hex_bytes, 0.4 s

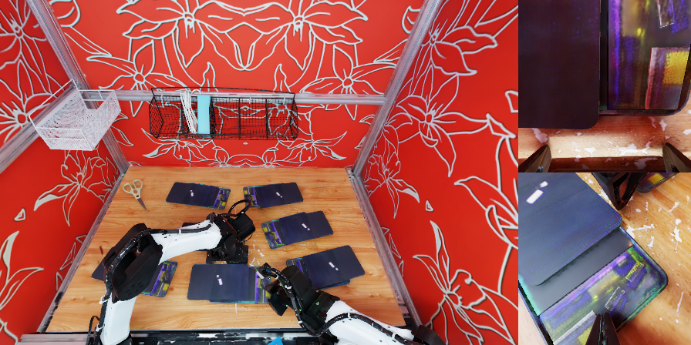R 54 840 288, -54 72 44, 63 0 78, 0. L -86 845 390, -1 99 13, 100 1 -2, 96. Camera 860, 2 71 70, 100 -3 0

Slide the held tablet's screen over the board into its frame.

7B58008037E67C37FDFFF7577FA7F87FF74A806000
